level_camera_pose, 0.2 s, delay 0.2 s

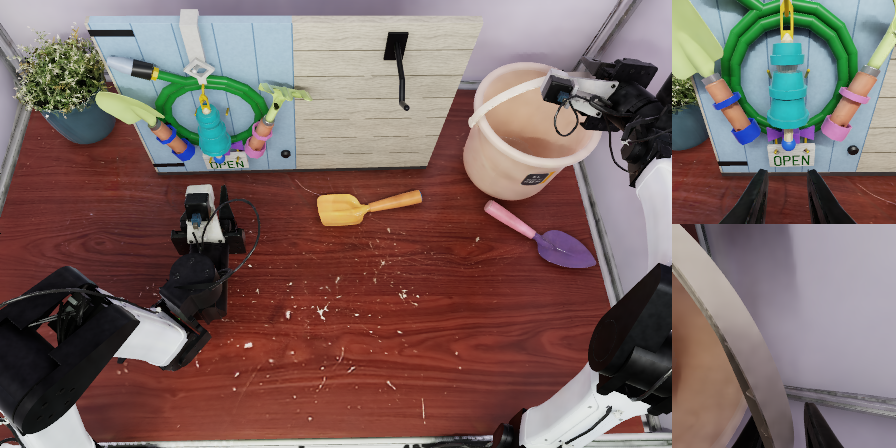R 414 579 555, -19 37 91, 14 -91 40, 25. L -155 712 396, -6 0 100, 100 0 6, 30. Camera 861, 5 90 44, 100 -5 0
R604645389481537591514409540025 L461678349494500600600500506030

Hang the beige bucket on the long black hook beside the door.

R604644392483540590517411543024 L461678349494500600600500506031
